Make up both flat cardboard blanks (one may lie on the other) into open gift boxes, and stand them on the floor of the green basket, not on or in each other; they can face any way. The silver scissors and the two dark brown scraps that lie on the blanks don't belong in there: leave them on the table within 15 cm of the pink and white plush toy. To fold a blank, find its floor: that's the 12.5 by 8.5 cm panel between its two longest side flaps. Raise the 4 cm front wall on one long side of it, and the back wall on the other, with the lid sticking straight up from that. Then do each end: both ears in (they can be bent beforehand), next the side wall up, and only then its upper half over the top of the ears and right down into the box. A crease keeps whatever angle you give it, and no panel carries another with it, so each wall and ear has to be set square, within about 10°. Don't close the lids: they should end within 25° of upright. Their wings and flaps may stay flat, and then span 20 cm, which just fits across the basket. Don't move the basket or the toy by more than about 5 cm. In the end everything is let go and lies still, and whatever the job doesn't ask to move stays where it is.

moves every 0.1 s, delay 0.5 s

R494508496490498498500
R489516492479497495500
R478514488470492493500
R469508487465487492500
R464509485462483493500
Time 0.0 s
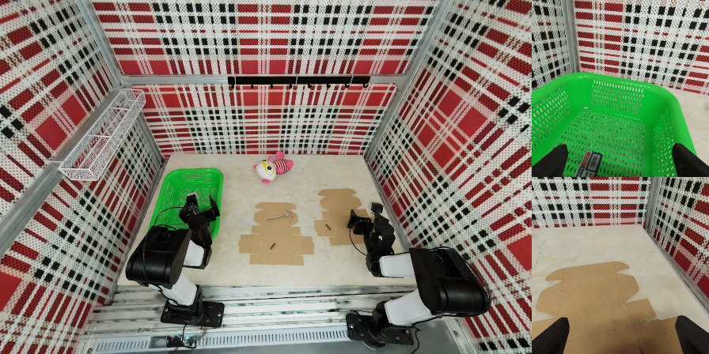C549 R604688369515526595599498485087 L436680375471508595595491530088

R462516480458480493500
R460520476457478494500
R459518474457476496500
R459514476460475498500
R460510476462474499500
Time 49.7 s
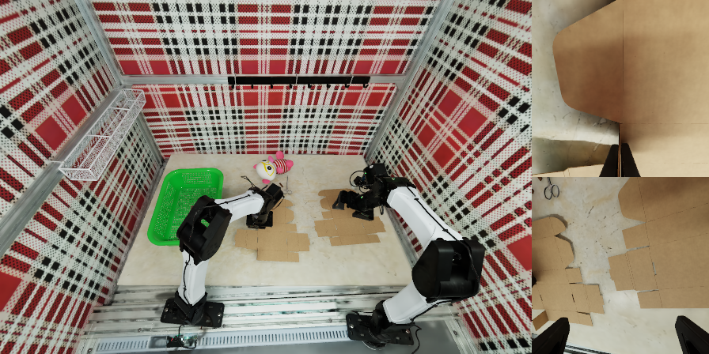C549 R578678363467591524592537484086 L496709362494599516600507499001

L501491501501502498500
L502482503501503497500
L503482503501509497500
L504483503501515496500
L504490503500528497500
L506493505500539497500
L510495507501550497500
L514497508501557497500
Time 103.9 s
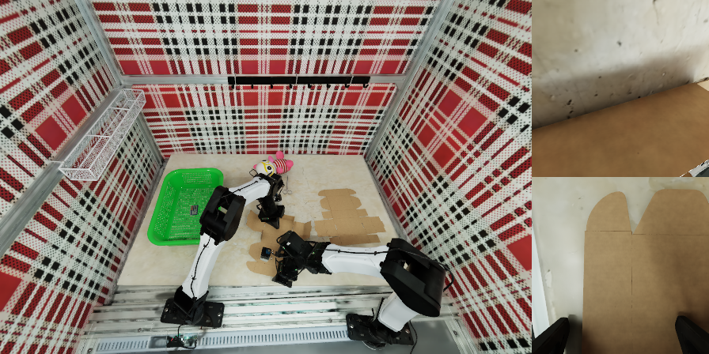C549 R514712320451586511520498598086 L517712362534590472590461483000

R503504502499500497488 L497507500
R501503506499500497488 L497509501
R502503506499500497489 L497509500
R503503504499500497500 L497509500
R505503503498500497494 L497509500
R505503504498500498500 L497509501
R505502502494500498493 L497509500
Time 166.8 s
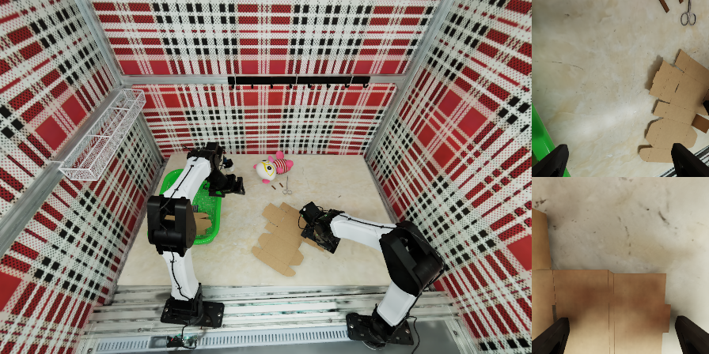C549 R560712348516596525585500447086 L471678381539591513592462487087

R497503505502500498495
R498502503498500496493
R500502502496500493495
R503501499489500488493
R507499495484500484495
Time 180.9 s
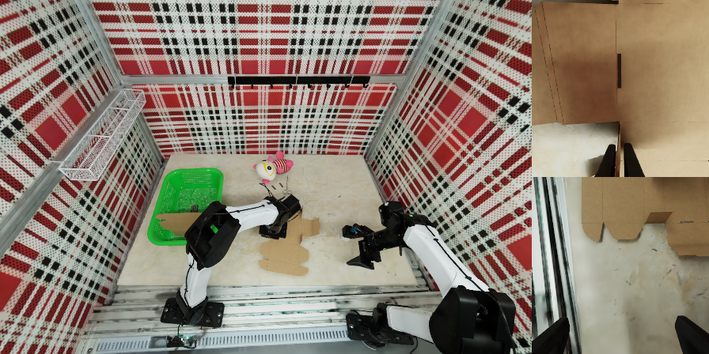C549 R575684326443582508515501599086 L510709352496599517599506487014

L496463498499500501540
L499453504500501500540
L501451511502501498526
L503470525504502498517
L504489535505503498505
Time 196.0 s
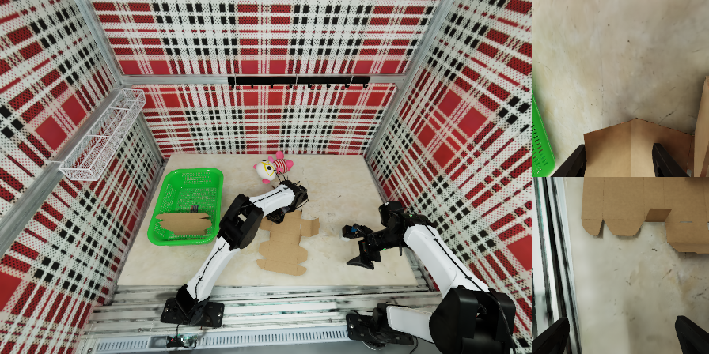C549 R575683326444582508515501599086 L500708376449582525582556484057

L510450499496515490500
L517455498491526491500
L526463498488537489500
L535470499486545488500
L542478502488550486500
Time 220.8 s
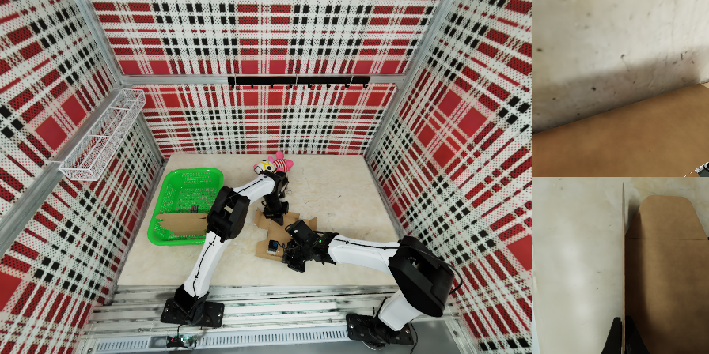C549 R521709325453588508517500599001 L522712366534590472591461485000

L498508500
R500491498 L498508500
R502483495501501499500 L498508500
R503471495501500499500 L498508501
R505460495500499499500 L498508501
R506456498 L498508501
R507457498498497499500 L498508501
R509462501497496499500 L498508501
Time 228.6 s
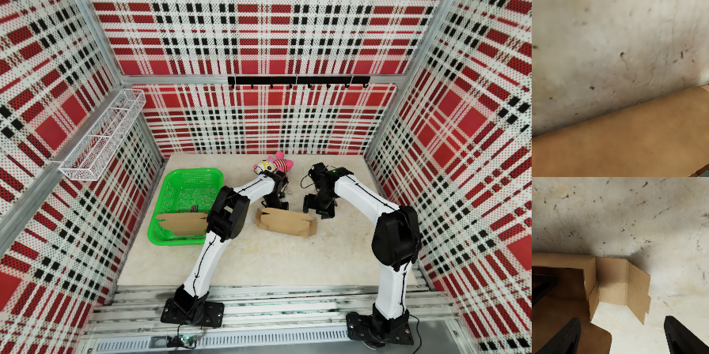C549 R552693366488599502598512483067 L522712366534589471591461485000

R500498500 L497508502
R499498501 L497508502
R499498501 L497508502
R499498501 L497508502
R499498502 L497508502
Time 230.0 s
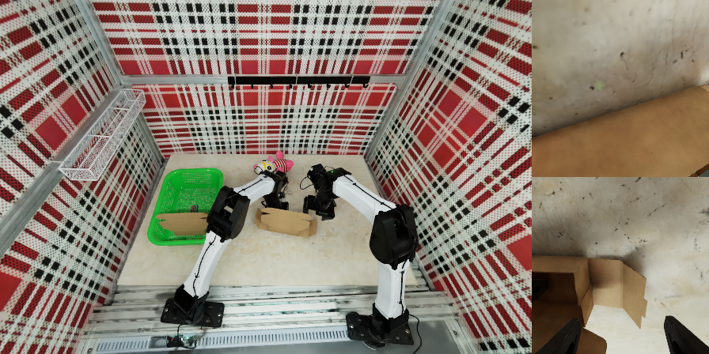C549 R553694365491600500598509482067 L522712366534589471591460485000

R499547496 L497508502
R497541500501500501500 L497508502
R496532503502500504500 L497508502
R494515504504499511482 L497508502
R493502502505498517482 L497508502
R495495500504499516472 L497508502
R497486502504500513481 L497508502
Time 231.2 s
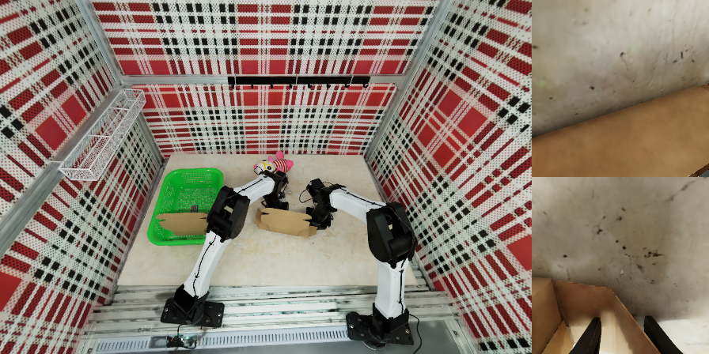C549 R553711363485599500597514481029 L522712366534589471591460485000

R500486496499501496500 L497508502
R496481495498501496500 L497508502
R492480495497501497500 L497508502
R488481496497501499500 L497508502
R485483497 L497508502
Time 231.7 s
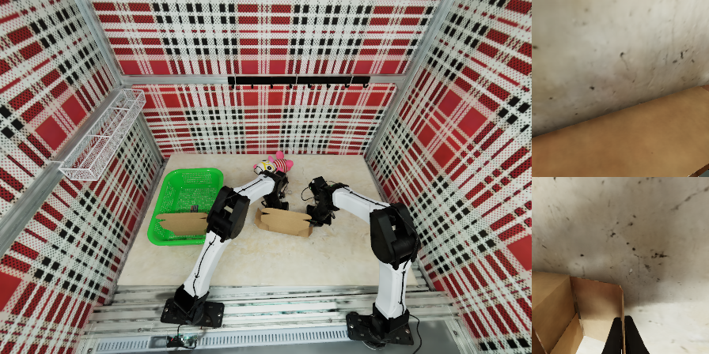C549 R552709364481598501597519482001 L522712366534589471591460485000

R485487498498502498500 L497508502
R485489500499502496500 L497508502
R486492501499502496500 L497508502
R486494503500501498500 L497508502
R490497503 L497508502
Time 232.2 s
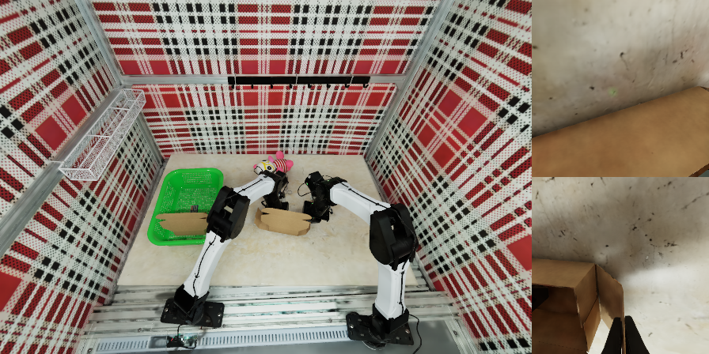C549 R548702364483598501597517482001 L522712366534589471591460485000

R493498503502500500500 L497508502
R495499502 L497508502
R496499502 L497508502
R496499502502500501526 L497508502
R496499502502500501526 L497508501
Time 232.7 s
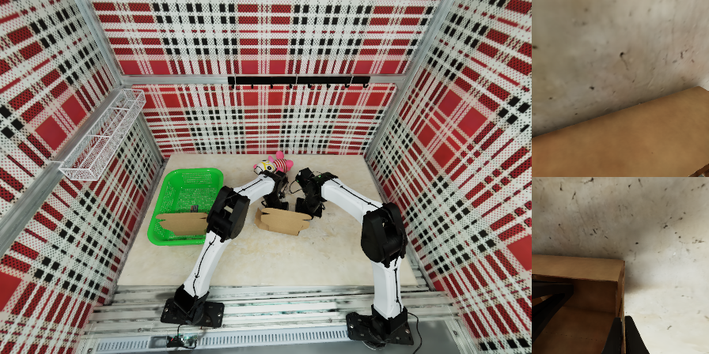C549 R541699366485599501597515482001 L522712366534589471591460485000

R496499502501500501518 L497508502
R498499502 L497508502
L497508502
L497508502
R507479497500500500518 L491485501
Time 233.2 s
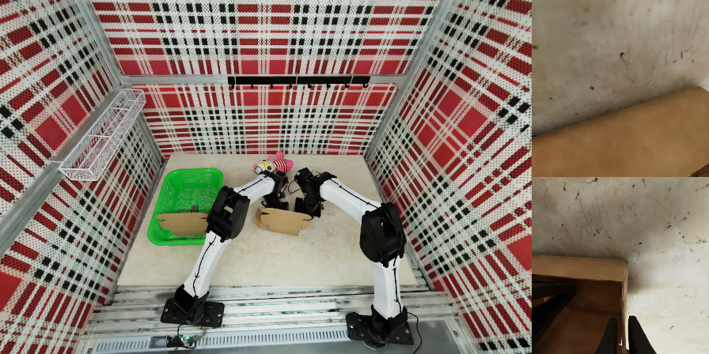C549 R540699366486599501597514482017 L522712366534589471591460485000

R513458492499500500518 L485461499501501503500
R517447492500499501510 L479440500501501503500
R520442491501499502500 L476419502
R526456492502498503500 L481417506505502498500
R530473493503497504500 L483424506509502498500
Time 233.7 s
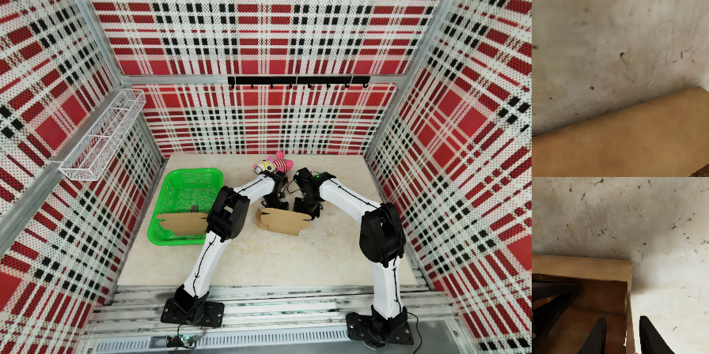C549 R540699366485599501597515482030 L522712366534589471591460485000

R527499493501498503500 L475447506513502503540
R522519493 L466462509518500507540
R513530492498498500500 L460468509521500509540
R507531492498498500500 L459471510522499509529
R502517495 L472476506517500505522
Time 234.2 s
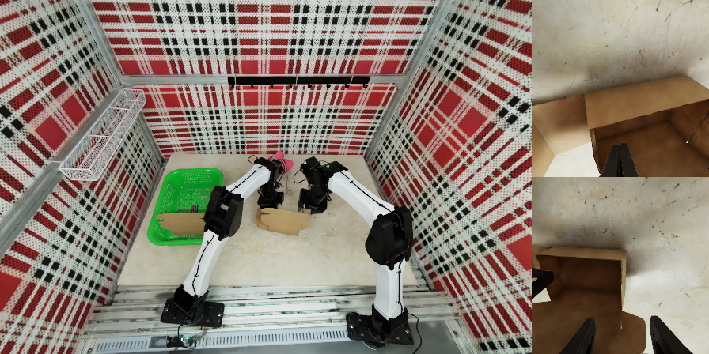C549 R544684367484599505597517482044 L514699372527593476594469486000

R501507498 L485481500511501501509
L498480499508502497500
R501499497 L504475499506502495500
R502500495 L508469501507502493500
R502500494 L509467500506502492500
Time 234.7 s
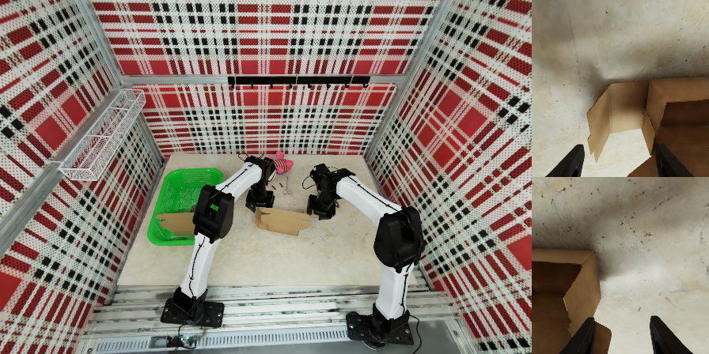C549 R552693364485599501597515481044 L498698373509599488598489484063

R502499495 L509467499506502492500
R501496498 L509467498505502492500
R500494499 L509469498505502492500
R500495500 L508475498504502494500
R500497499 L506484498502501495500
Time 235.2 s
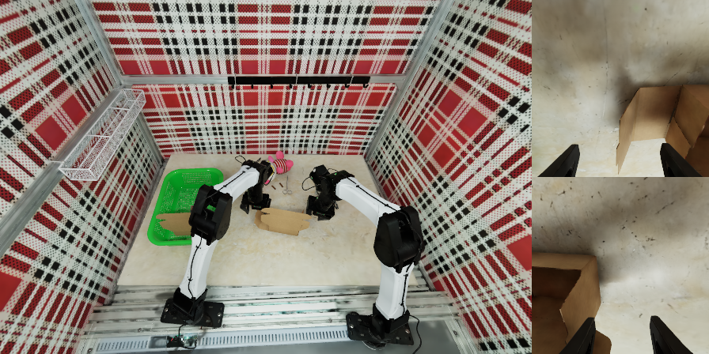C549 R552695364485599502597515481044 L494701373503600491599496484068

L504493498
L502499499
hold
hold
hold
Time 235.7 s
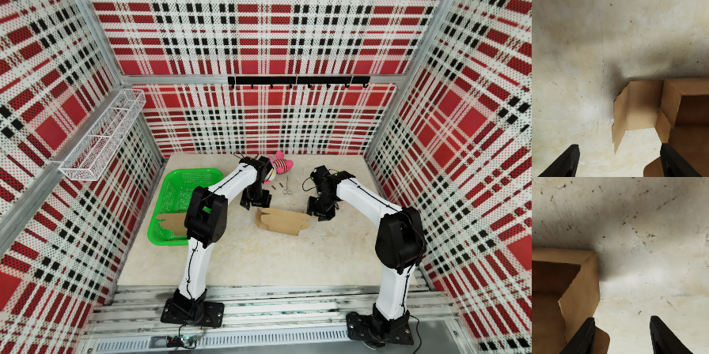C549 R552694363484599502597516483044 L495694374508600497598492483068

hold
L502513505502501503482
L505526508503501505482
L505539508503501505490
L506552505501501505500
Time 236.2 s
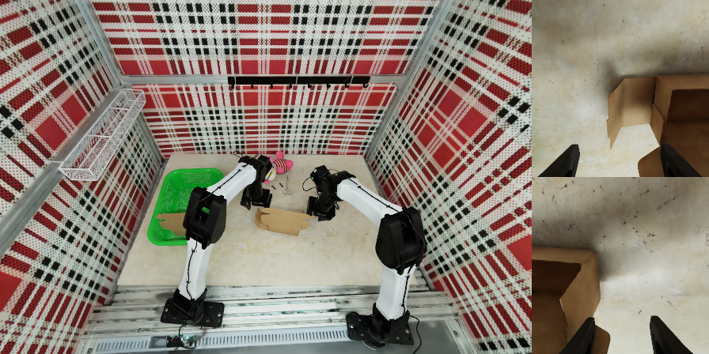C549 R552694363484599502597517483044 L496693373510599496598489483068

L503553501499500503500
L501545501498500500500
L500526501498501492482
L501513501497502486481
L500507500497501487471
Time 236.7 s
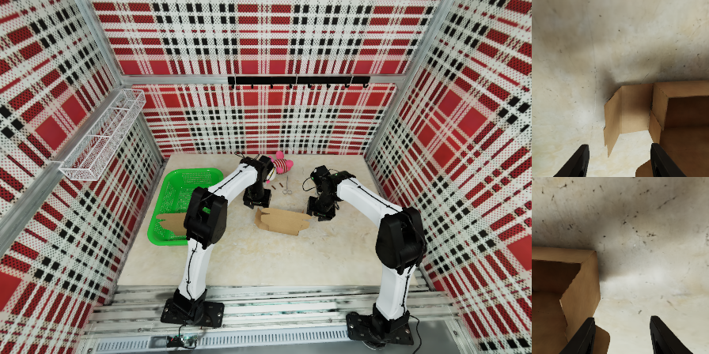C549 R552694363484599502597517483044 L497696375510600499598490481051

L498500501498499490481
R495505501498501497500 L501495501500499494476
R491508501497502494500 L504492499501499497485
R484510504497502492500 L501500498500500499500
R477512506498502491500 L497508498499499502500
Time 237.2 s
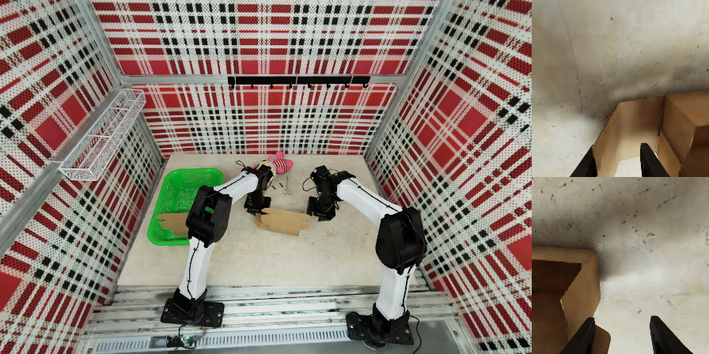C549 R552694363484599502597516483044 L498706373515599495597484480029

R475515507499501491500 L497508498
R476516508499502492500 L497508498
R480519510500502492500 L497508498
R483522511501501492500 L497508498
R490526508501501492500 L497508498
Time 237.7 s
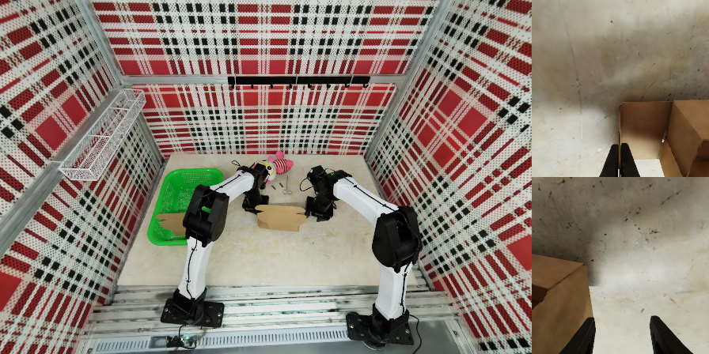C549 R549694363487599500597513482044 L498705374521598494596478481001

R494528507501500492500 L497508498
R497529506501500493488 L497508499
R498531505500500493489 L498507499
R499532503500500494482 L498506499
R499534501499500494487 L499505499
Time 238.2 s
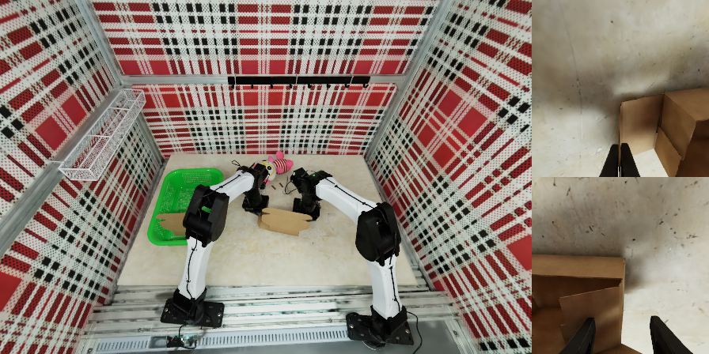C549 R541700365495600499598505482044 L498705374521598494596478481001

R500529500499500494489 L499505499
R499523501499500495495 L499504500
R499518501500500496493 L499503500
R499514501500500497500 L499503500
R499512501500500497486 L500503500
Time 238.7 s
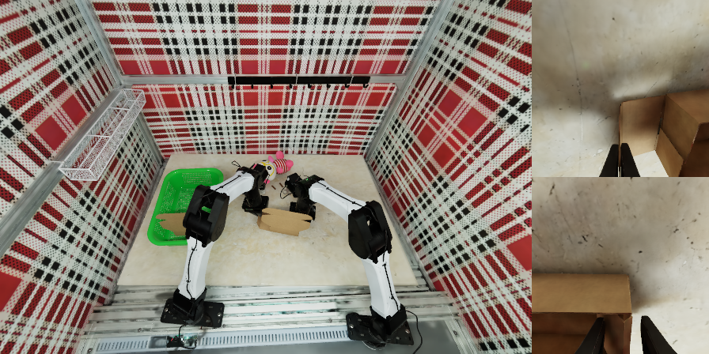C549 R540708365500600499598500482025 L498706373521598494596478481001

R499511500500500497488 L500502500
R498511500
R498510500
R498510500
R498511499
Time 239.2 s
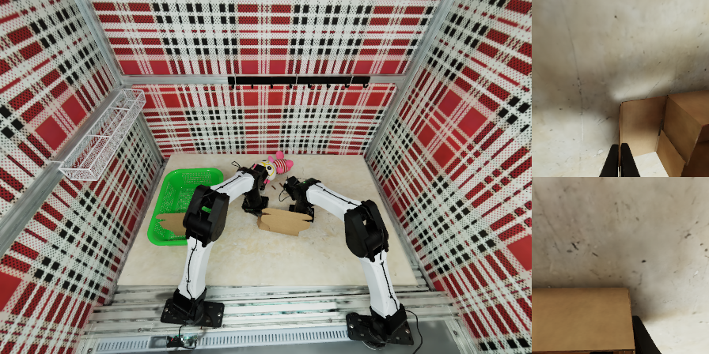C549 R540711366502600498598497482008 L498707373520598494596479482001

R498511499
R498511500
R498510500
R498510500
R498510500
R498510499
R499510499
R499510499
R499510499
R499510499
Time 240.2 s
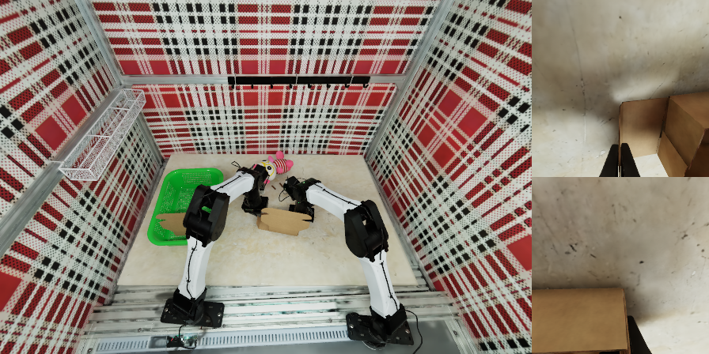C549 R540711366503600499598497482003 L497707374519598494596480482001

R499510499
R499510499
R499510499 L499492499500500502500
R499510499 L498483498501500504500
R499510499 L500473497501500503500
R499510499 L503464497501499501500
R499510499 L511461495499499495500
R499510499 L518459492497499489500
R499510499 L524467492497498488500
R499510499499498499498 L528474492497497489500
R499510499499497499498 L527484493498497492500
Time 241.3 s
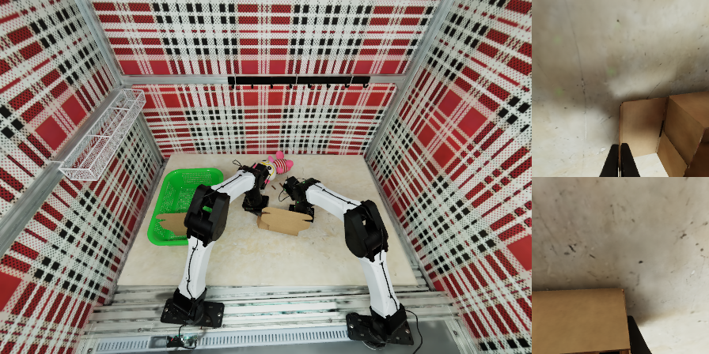C549 R540711366503600499598496480003 L498705374518598494596482481001

R499510499499497499498 L524493495499497496500
R499510498498497499498 L515498497500497498500
R499510498498498499498 L507500498501498499500
R499510498498498499498
R499510499
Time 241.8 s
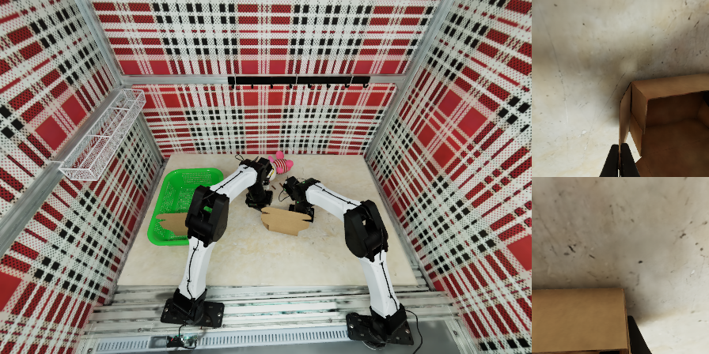C549 R540711366503600499598496480003 L504697373525596491595474480001

R499510499
R498510499
R498510500
R498510500
R498510500
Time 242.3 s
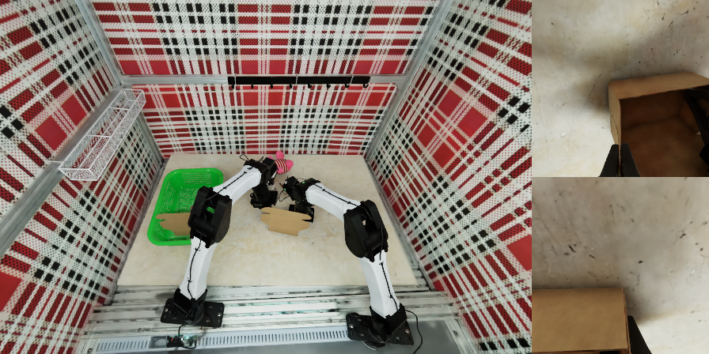C549 R540711366504600499598496480003 L508696372528596491594471481001

R499510499
R499510499
R498510499
R499510499
R499509499
R499509498
R499509498 L500500499501498500526
R499509498 L500500499501498500526
R499509498 L500499499502499500518
R499509498 L501494501
R499509498 L501492502503501499500
R499510498 L500491501
R499509498 L493472499501501500519
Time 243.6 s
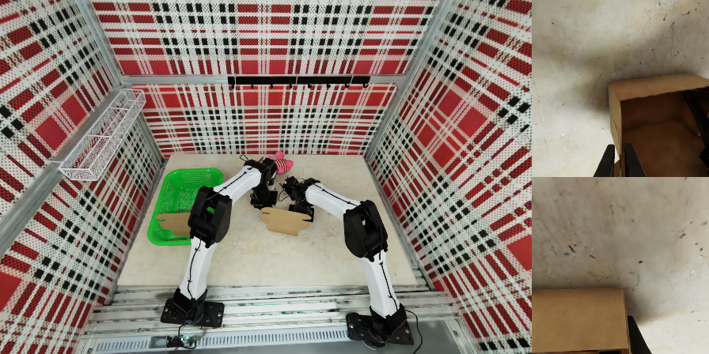C549 R540711366504600499598496480003 L508697372528596491594471482016

R499509498 L486454496500502500519
R499510498 L481443498501502499510
R499509498 L477442499502503498500
R499509498 L470460504503502498500
R499509498 L467479508503502498500
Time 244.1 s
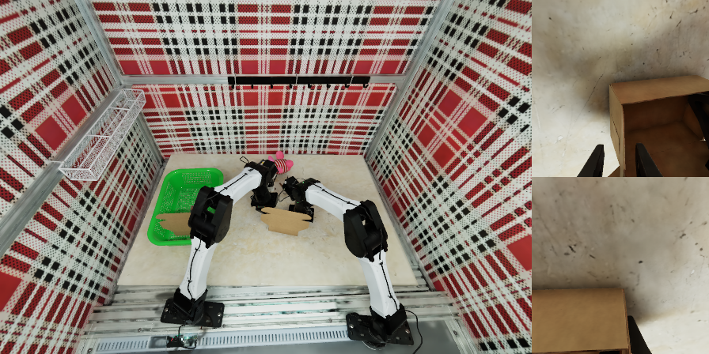C549 R540711366504600499598496480003 L509698372528596491594471484030

R499509498 L473503509503502498500
R499509498 L481518509503502498500
R499509498 L489528502500502499500
R499509498 L495530500499501500500
R499509498 L498517502
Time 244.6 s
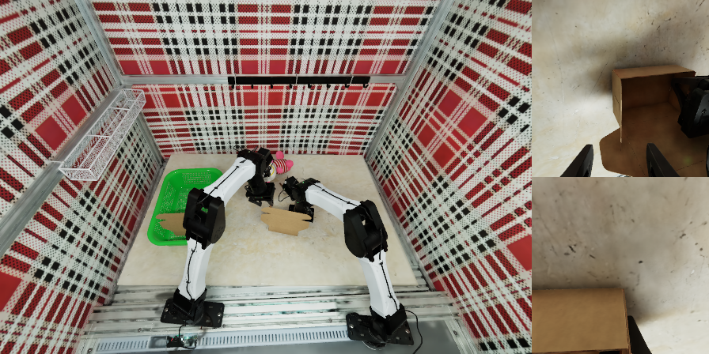C549 R540711366504600499598496480003 L503683373529596494594471482044

R499509498 L498508504
R499509498 L499501505
R499509498 L498501503
R499509498 L497501502
R499509498 L497501501
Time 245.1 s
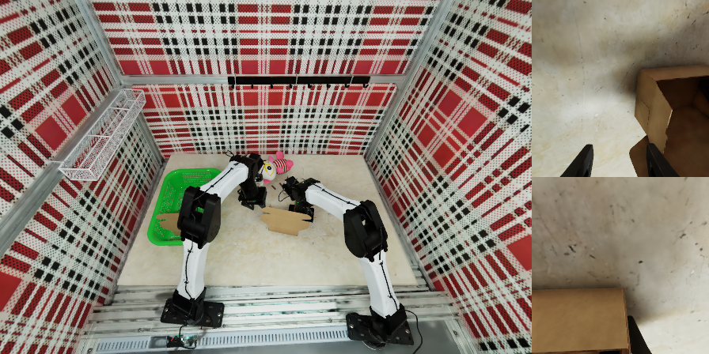C549 R540711366504600499598496480003 L497692373527596491594472483044

R499509498 L497501501
R499509498 L498501500
R499509498
R499509498
R499509498
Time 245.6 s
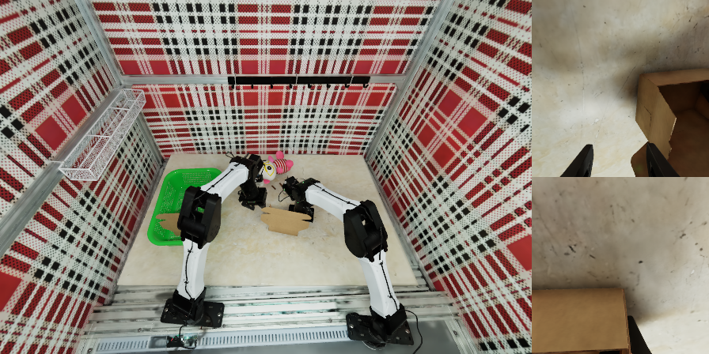C549 R540711366504600499598495480003 L497693374528596493594471482044

R499509498
R499509498
R499509498 L512505500499501498500
R499509498 L523510501498501496500
R499509498 L531514499497501494500
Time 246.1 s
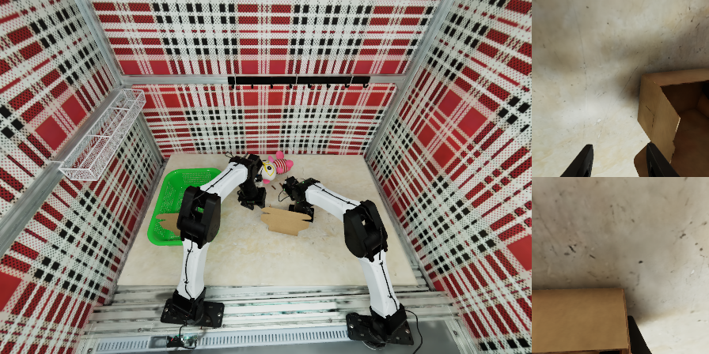C549 R540711366504600499598495480003 L496693374528596493594471482044

R499509498 L535517497497500494500
R499509498 L536516496498500494500
R499509498 L534516497499499494500
R499509498 L527521496498499495500
R499509498 L521526495497498497500
R499509498498498500516 L514521495497499498500
R499509498498498500516 L510515495497499500500
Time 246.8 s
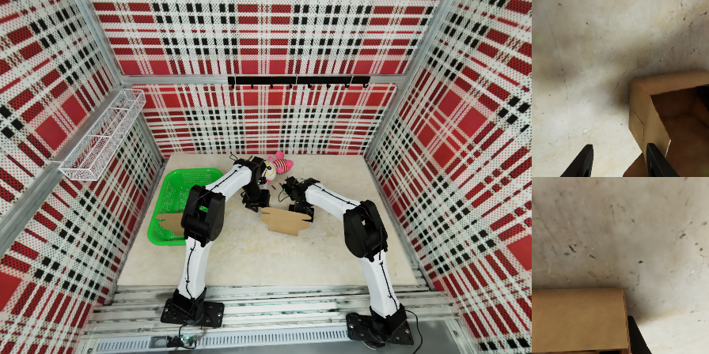C549 R540711366504600499598495480003 L502697373532594490592467481044

R496491500500498509524 L508509497
R493471501503499518513 L507507497
R493462501503499521508 L506507497
R493453501505500522500 L506507497
R497439502506499522500 L506507497
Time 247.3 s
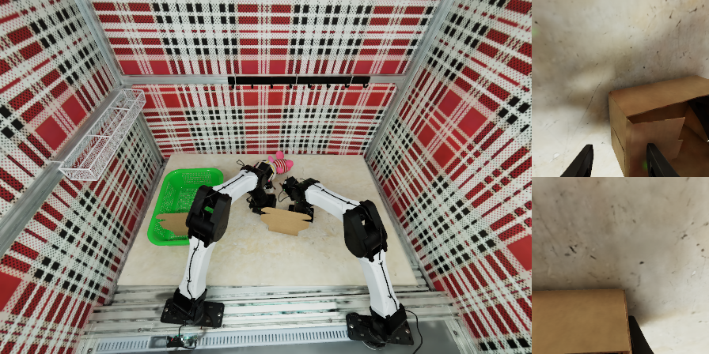C549 R540712366505600499598495481011 L509702372536593489591463481044

R501429501507499523500 L506507497
R513430501507499520500 L500510499501499510500
R523437497506499516500 L493511503504498519500
R540450490504498510540 L490510505507498525488
R553458487503497506540 L489507506508498527488
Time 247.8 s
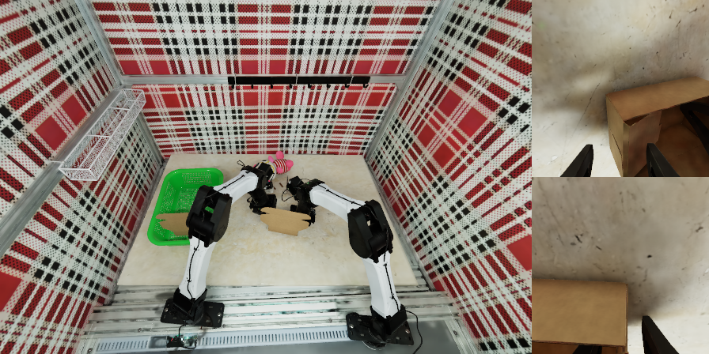C549 R539710364492600497598507482030 L509703372536593489591463481044

R559462486503497504538 L488503505507498525481
R559462487504498504518 L488501505507498524488
R546470492504499503510 L491498505506499518485
R533477496503500502500 L494496505505500513491
R517481497503500502500 L494495504504500509483
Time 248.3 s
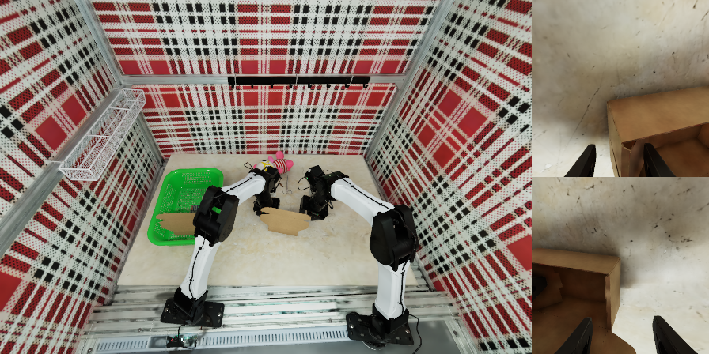C549 R547695365476597501595524482059 L511707371523597490595476481036

R507482496503499503500 L493495505503499506487
R504482496503499503500 L493495504502499505500
R503481496503500503500 L494495504502499504500
R502481495503500503500 L494495504502499504500
R502482495503500503500 L494496504503500506498
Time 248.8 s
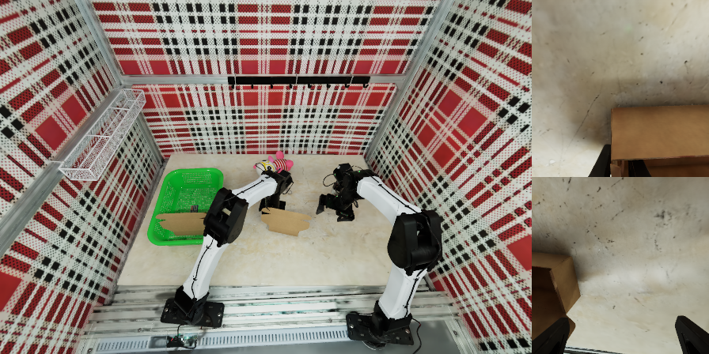C549 R567691364476597501595524479086 L512709371504600496598495479009

R502482496503500503500 L495498504503500507498
R502484498503500502500 L497499502502500506498
R501490499 L498501500501500504498
R500497500 L497501499
L498500500
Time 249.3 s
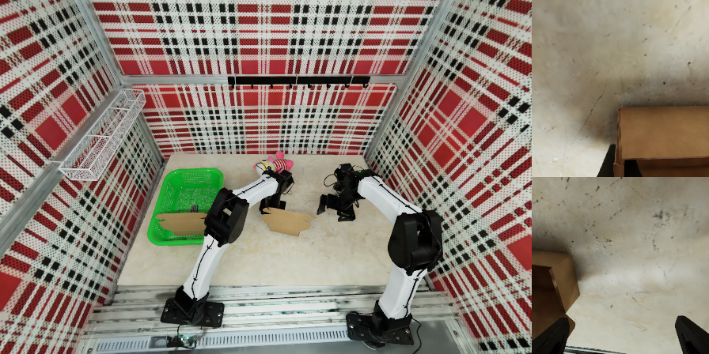C549 R567691364476597501595524481086 L511709372501600497598498479004

R500500502
R500500502
R500500502
R500500502
R500500502
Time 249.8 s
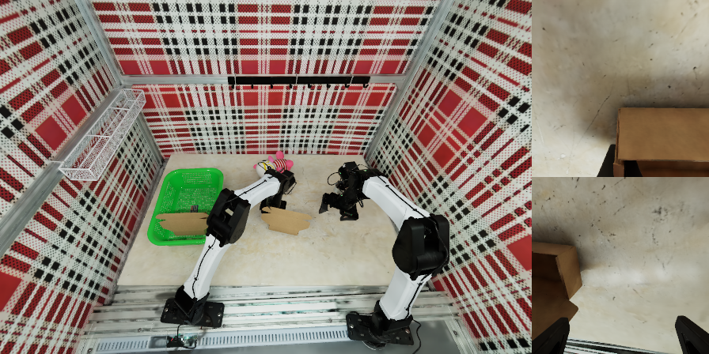C549 R568687363474596503595526481086 L510708372496600499598504479004

R500500502
R500500502
R500500502
hold
L495481497499500501498
L490462493498500502498
L483438495499499501498
L477423496499498500498
L472419501504497496498
L467419506509496494498
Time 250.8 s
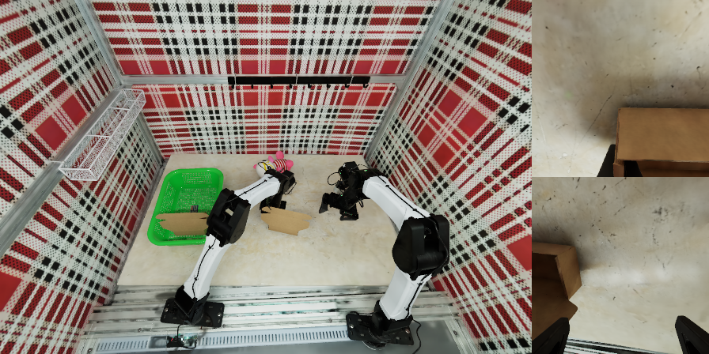C549 R568686363474596503595526482086 L510708372495600498598505479004

L455436505508496495498
L451449506507498496498
L440468508502499499498
L430483508497499502498
L420495512495499503498
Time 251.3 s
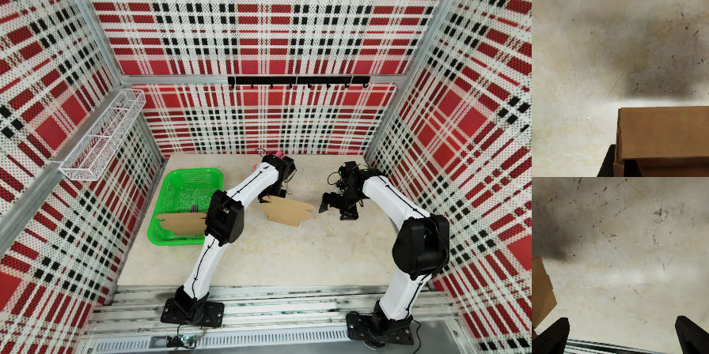C549 R568686363474596504595527482086 L507688374496600501598504482004

L416498514494499502498
L415498517498499501498
L416496520501500500498
L417497521504500499498
L417498523507500499498
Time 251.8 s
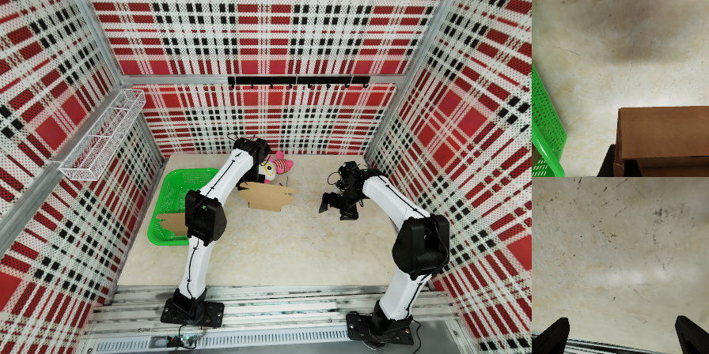C549 R568686363474596504595527482086 L485675379497600504599503490004

L419500520506500500498
L421502520506500500498
L431504519505501500498
L438506517504502500498
L453516515501503499498
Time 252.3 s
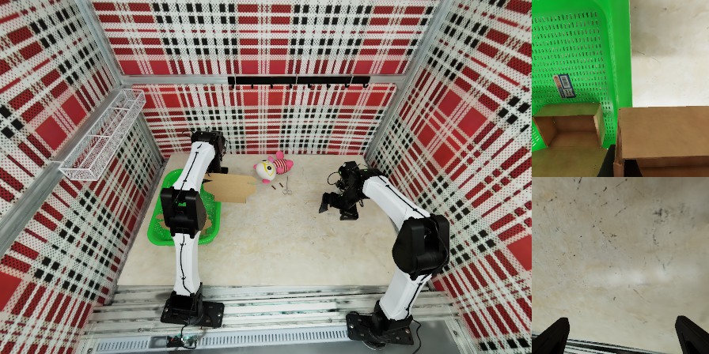C549 R568686363474596504595527482086 L449675386496600501600504500004

L465525513499503498498
L478531508497503497498
L486533507497503497498
L490534508501502498498
L491539509503502498498
